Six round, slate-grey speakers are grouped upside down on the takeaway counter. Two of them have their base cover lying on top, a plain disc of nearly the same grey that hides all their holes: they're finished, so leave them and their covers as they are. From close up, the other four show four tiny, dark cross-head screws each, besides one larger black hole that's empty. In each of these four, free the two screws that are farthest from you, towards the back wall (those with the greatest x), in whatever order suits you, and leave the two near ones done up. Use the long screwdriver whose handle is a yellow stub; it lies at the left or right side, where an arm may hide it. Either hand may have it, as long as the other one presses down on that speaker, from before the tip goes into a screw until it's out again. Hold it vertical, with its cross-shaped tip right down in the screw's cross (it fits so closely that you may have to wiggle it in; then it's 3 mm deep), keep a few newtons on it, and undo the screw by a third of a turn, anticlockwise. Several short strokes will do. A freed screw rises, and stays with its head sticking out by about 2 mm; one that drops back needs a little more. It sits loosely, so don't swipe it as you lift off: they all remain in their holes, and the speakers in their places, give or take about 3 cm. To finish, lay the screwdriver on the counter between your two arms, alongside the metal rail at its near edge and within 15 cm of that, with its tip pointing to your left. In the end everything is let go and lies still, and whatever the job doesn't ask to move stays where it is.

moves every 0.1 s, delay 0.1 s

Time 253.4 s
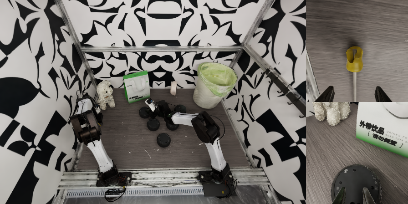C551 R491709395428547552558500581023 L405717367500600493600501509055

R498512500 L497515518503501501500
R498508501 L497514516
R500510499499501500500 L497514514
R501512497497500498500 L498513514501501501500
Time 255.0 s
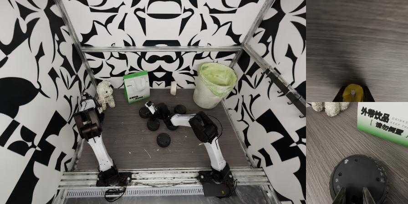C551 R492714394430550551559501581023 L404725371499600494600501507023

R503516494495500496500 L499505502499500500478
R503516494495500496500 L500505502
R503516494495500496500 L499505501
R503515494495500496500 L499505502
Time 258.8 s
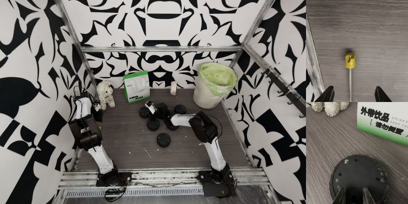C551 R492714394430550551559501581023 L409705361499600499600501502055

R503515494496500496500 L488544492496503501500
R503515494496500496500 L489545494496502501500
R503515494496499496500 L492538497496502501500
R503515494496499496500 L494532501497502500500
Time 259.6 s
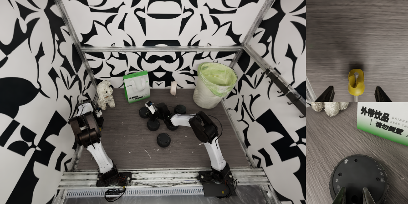C551 R492714394430550551559501581023 L405720361498600495600502500055

R503515494496500497500 L500520501
R503515494496499497500 L501520500497501499500
R503515494496499496500 L501521499497500499500
R503515494496499496500 L501521497497500499500
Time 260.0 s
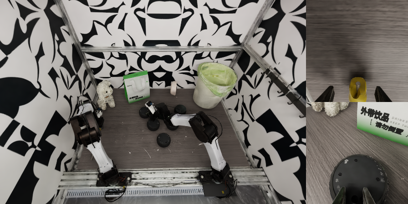C551 R492714394430550551559501581023 L405723361498600495600502500055

R503515494496500496500 L501518498
R503515494496500496500 L502517496
R503515494496500496500 L502516495497500499500
R503515494496499496500 L502515494497500499460
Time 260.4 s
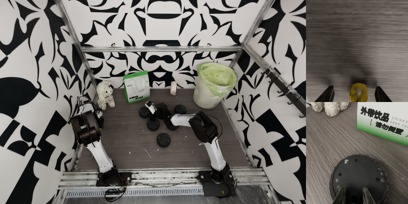C551 R492714394430550551559501581023 L405724362498600496600502500055

R503515494496499497500 L502515494497500499460
R503515494496499496500 L503514494497500499464
R503515494496499496500 L503514494497500499478
R503515494496500496500 L503514495497500498479
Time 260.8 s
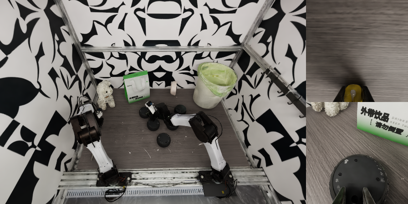C551 R492714394430550551559501581023 L405724362498600496600502500022

R503515494496500496500 L503514495497500498479
R503515494496500496500 L503514495497500498490
R503515494496499496500 L503513495497500499490
R503515494496499496500 L502513495497500499490
R503515494496499496500 L502513495497500499490
R503515494496499496500 L503513495497500498490
R503515494496500496500 L503513495497500498490
R503515494496500496500 L503513495497500498490
R503515494496500496500 L503513495497500499490
R503515494496499497500 L502499499499501499490
R503515494496499497500 L502484504502501500490
R503515494496499496500 L502485504
R503515494496499496500 L500485505
R503515494496500496500 L499486506
R503515494496500496500 L499486506503501501490
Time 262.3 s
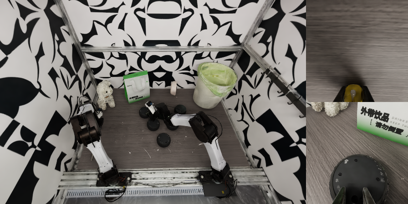C551 R492714394430550551559501581023 L405724361498600495600502500022

R503515494496500496500 L499486506503501501490
R503515494496499496500 L499486506503501501490
R503515494496499497500 L499474504
R503515494496499496500 L500462500
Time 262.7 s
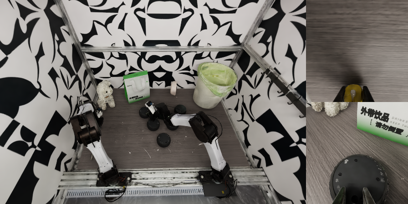C551 R492714394430550551559501581023 L405722362498600496600502500022

R503515494496499496500 L504445500504501500490
R503515494496500496500 L508435500505501499490
R503515494496500496500 L519435509509502497490
R503515494496500496500 L529439517512502495490
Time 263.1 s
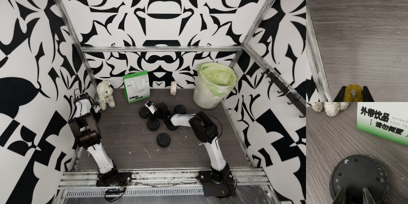C551 R492714394430550551559501581023 L405703365495600503600505500022

R503515494496499496500 L537446524515503492490
R503515494496499496500 L540450530518502491490
R503515494496499496500 L539452532521501491490
R503515494496499496500 L539451533524501491490
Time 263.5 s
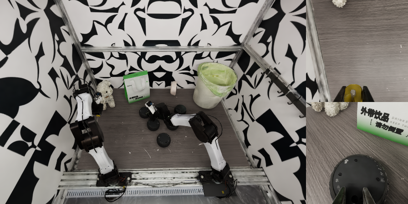C551 R492714394430550551559501581023 L416686374501598520600501495022

R503515494496500496500 L537451534526501491490
R503515494496500496500 L535450537528501491490
R503515494496500496500 L534452538530501491490
R503515494496499497500 L535453539531502491490
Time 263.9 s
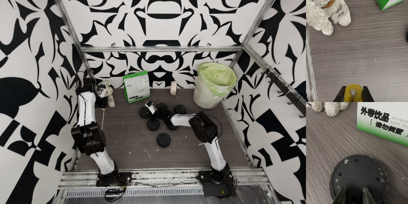C551 R492714394430550551559501581023 L427673381508591541600495492022

R503515494496499497500 L537455537531503491490
R503515494496499496500 L538459535530504490490
R503515494496500496500 L539462533530505490490
R503515494496500496500 L539463533530506490490
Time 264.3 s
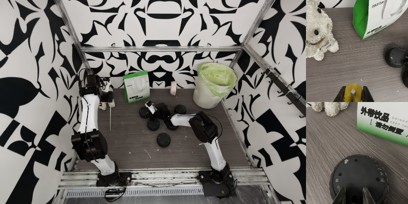C551 R492714394430550551559501581023 L439661388516577562599491486022

R503515494496499496500 L540464531530507491490
R503515494496499496500 L541462530531509491490
R503515494496499496500 L530468525526507493490
R503515494496500496500 L531468524525508493490
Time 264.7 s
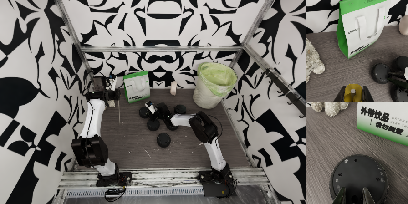C551 R492714394430550551559501581023 L452656393526561575596489476022

R503515494496500496500 L534467523526509493490
R503515494496500496500 L530471518523508494490
R503515494496499496500 L535471516524510494490
R503515494496499496500 L537469516526512493490
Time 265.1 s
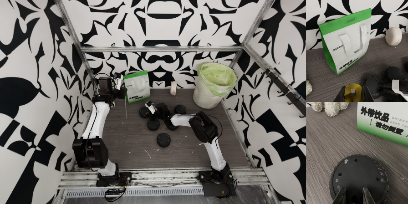C551 R492714394430550551559501581023 L461653397534548581594488467022

R503515494496499496500 L531472514523510494490
R503515494496499496500 L536473512524512494490
R503515494496499496500 L538473512526514494490
R503515494496500496500 L531477510522511495490
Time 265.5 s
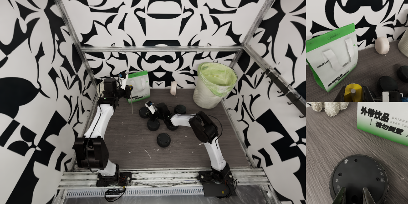C551 R492714394430550551559501581023 L471650400545533583589491455022

R503515494496500496500 L535483509522512494490
R503515494496500496500 L535490510522512494490
R503515494496499497500 L533497510520512495490
R503515494496499497500 L526506506515509496490
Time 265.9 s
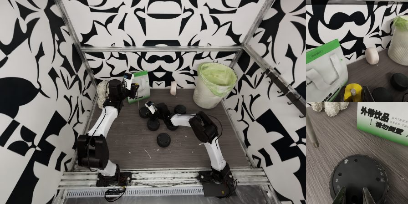C551 R492714394430550551559501581023 L482649401556519581583495444022

R503515494496499496500 L517506502513505497490
R503515494496500496500 L513505499511503497490
R503515494496500496500 L511504500510502497490
R503515494496499496500 L509503501509501497490
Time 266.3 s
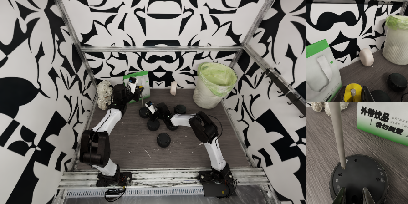C551 R492714394430550551559501581023 L487654400560515579580496440022

R503515494496499496500 L504503503508500498490
R503515494496499496500 L501505504507500498490
R503515494496500496500 L500506505506499498490
R503515494496500496500 L499507505505499499490
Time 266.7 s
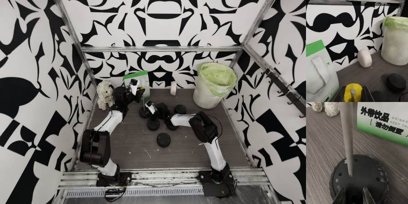C551 R492714394430550551559501581023 L488655399561512579579498439022

R503515494496500496500 L499507506504499499490
R503515494496499496500 L499506506504499499490
R503515494496499496500 L499505505505499499490
R503515494496499497500 L499504505505499499490
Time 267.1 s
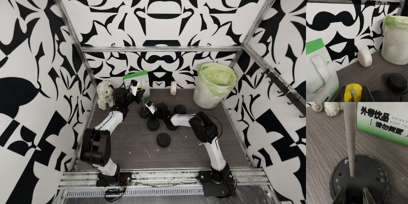C551 R492714394430550551559501581023 L488657400561512579579497439022

R503515494496499496500 L499503505504499499490
R503515494496500496500 L499502505504499499490
R503515494496500496500 L499501504504499499490
R503515494496500496500 L499501504504499499490
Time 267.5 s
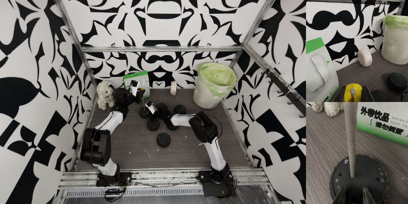C551 R492714394430550551559501581023 L488657400561512579579498439022

R503515494496499496500 L499501504504500499490
R503515494496499497500 L499498503504500499490
R503515494496499497500 L499496502503500499490
R503515494496499496500 L499497500
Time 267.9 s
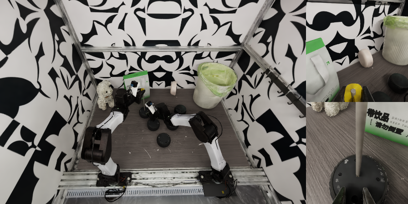C551 R492714394430550551559501581023 L488658401561510579579499439022

R503515494496500496500 L499497500
R503515494496500496500
R503515494496500496500
R503515494496499496500
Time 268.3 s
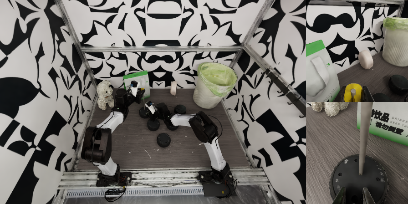C551 R492714394430550551559501581023 L488658401561509579579499439022

R503515494496499496500
R503515494496499496500 L501500500501493501490
R503515494496499496500 L502501499502486502490
R503515494496500497500 L497500500502487502490
R503515494496500496500 L492499501501491502490
R503515494496500496500 L486499503500494502490
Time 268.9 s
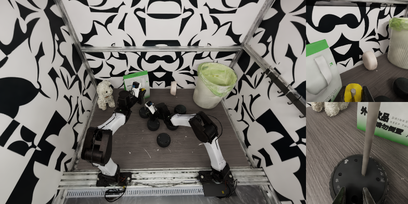C551 R492714394430550551559501581023 L490658401554508584584501446022

R503515494496499496500 L485499503500496501490
R503515494496499496500 L485499503500497501490
R503515494496499496500 L487500503
R503515494496499496500 L489500502
